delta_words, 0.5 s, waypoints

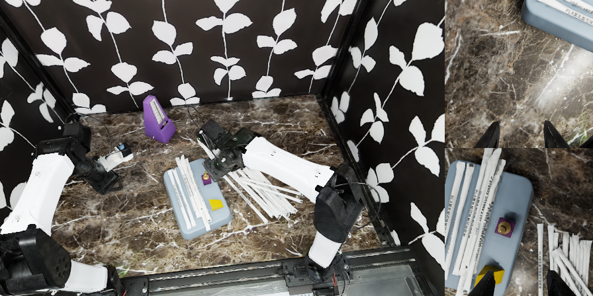R -36 714 420, -23 92 31, 80 0 61, 51. L -356 711 373, 18 97 18, 73 -1 -69, 43. Camera 879, -2 82 57, 100 3 0

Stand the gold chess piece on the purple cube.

R right 58 up 18 near 20 tipnear 1 ccw 1 tipright 1 open 9 L down 1 tipaway 0 open 1
